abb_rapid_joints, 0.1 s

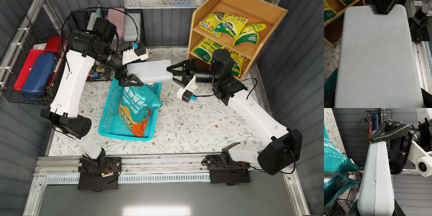R joints 24 69 61 2 -53 -95, 261 -34 367, 19 98 -7, 4 6 100, 33. L joints -23 99 126 -94 40 57, 266 80 361, 2 -72 -69, -100 -4 0, 89. Camera -186 -5 936, 46 1 -89, -2 -100 -2
T_ROB_R: MoveAbsJ [24.4,68.9,60.5,1.8,-53.2,-94.7], vmax, fine, tool0;
T_ROB_R: g_MoveTo 32.8;
T_ROB_L: MoveAbsJ [-23.0,98.9,126.0,-93.8,39.7,56.5], vmax, fine, tool0;
T_ROB_L: g_MoveTo 89.4;

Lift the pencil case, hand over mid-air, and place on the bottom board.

T_ROB_R: MoveAbsJ [24.1,68.9,60.6,0.9,-54.2,-95.8], vmax, fine, tool0;
T_ROB_R: g_MoveTo 19.7;
T_ROB_L: MoveAbsJ [-14.2,93.4,121.6,-94.2,48.8,59.6], vmax, fine, tool0;
T_ROB_L: g_MoveTo 89.8;
